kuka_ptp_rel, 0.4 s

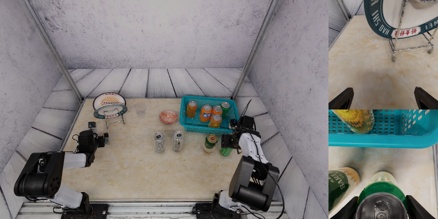R joints -23 82 55 -40 -7 -15, 305 -413 99, 40 -4 -92, -12 -99 0, 66. L joints 0 88 24 34 -7 0, 384 329 70, 86 12 -50, 11 -99 -6, 88. Camera -140 -64 884, 66 0 -75, 0 -100 -1

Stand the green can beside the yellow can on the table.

R: PTP_REL {A1 0.28, A2 -0.09, A3 -0.12, A4 0.12, A5 0.10, A6 0.27}
R: GRIP(25.0)
